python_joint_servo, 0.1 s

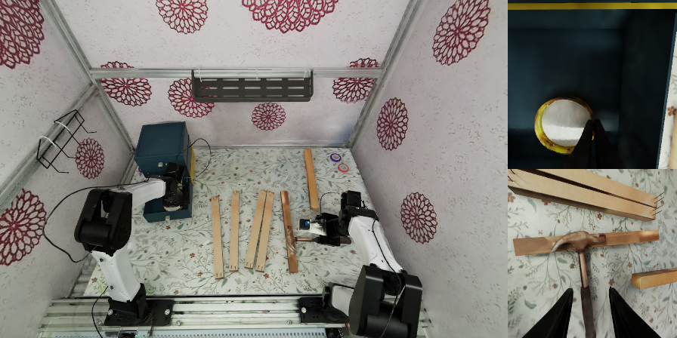R joints -14 71 42 -51 -27 -97, 229 -282 96, 26 39 -88, 97 -11 23, 50. L joints -10 111 69 -31 -6 -16, 404 248 29, 31 5 -95, 12 -99 -1, 2. Camera -111 -55 872, 64 -1 -77, -1 -100 0
right.servo_j([-0.242, 1.241, 0.735, -0.898, -0.472, -1.695])
right.gripper.move(0.050)
left.servo_j([-0.170, 1.939, 1.203, -0.541, -0.102, -0.287])
left.gripper.move(0.002)

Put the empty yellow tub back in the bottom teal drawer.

left.gripper.move(0.017)
